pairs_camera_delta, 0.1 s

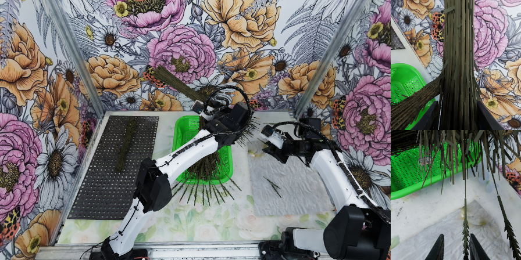R 287 69 823, -47 5 88, 54 -77 33, 31. L 57 -91 807, -36 -57 74, 54 -78 -34, 46. Camera 865, 2 -65 -76

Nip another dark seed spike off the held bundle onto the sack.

R: position x=+2 y=-4 z=+1 rotation rx=+0.8 ry=+0.6 rz=+0.1 | L: position x=+1 y=+1 z=+2 rotation rx=-0.4 ry=-0.5 rz=+0.4 grip=-43
